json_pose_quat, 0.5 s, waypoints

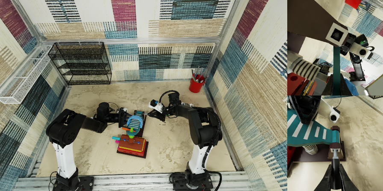R 368 -114 89, 18 84 -52, 98 -22 -2, 16. L 324 -4 120, 1 -99 -11, 46 -9 88, 10. Camera -122 -65 881, 63 0 -77, -3 -100 -2
{"right": {"position": [0.368, -0.114, 0.089], "rotation": [0.313, -0.682, -0.543, -0.378], "gripper": 0.016}, "left": {"position": [0.324, -0.004, 0.120], "rotation": [0.648, 0.723, 0.181, -0.155], "gripper": 0.010}}

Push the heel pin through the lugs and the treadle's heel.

{"right": {"position": [0.366, -0.112, 0.091], "rotation": [0.290, -0.668, -0.557, -0.400], "gripper": 0.000}, "left": {"position": [0.324, -0.004, 0.123], "rotation": [0.648, 0.723, 0.180, -0.157], "gripper": 0.000}}
